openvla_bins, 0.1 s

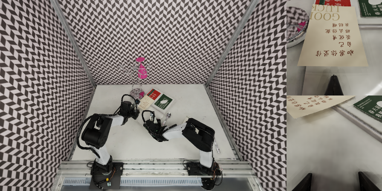R 74 201 936, -6 -28 96, 99 -15 1, 65. L -43 125 969, 50 -9 86, 78 48 -40, 0. Camera 881, -1 -63 -78

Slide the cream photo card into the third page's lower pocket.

128 128 128 128 128 128 179 130 127 129 128 128 128 0
